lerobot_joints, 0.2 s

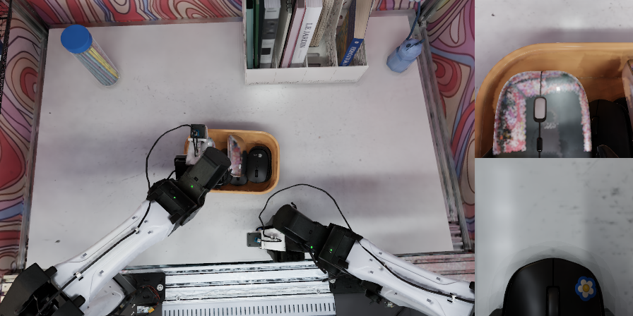R joints 57 75 27 -17 -14 -28, 107 -67 14, 2 47 -88, 100 -4 0, 59. L joints -44 90 52 -22 -22 -33, 304 96 77, 59 -5 -81, -8 -100 1, 64. Camera 131 17 834, 22 -1 -97, -4 -100 0
{"right_j1.pos": 57.2, "right_j2.pos": 74.7, "right_j3.pos": 26.6, "right_j4.pos": -17.4, "right_j5.pos": -14.3, "right_j6.pos": -28.4, "right_grip.pos": 64, "left_j1.pos": -44.0, "left_j2.pos": 89.9, "left_j3.pos": 51.7, "left_j4.pos": -21.6, "left_j5.pos": -21.7, "left_j6.pos": -32.9, "left_grip.pos": 70}

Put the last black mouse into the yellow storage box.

{"right_j1.pos": 57.2, "right_j2.pos": 74.8, "right_j3.pos": 26.6, "right_j4.pos": -17.4, "right_j5.pos": -14.3, "right_j6.pos": -28.3, "right_grip.pos": 19, "left_j1.pos": -44.4, "left_j2.pos": 88.1, "left_j3.pos": 52.7, "left_j4.pos": -24.1, "left_j5.pos": -22.1, "left_j6.pos": -33.6, "left_grip.pos": 70}
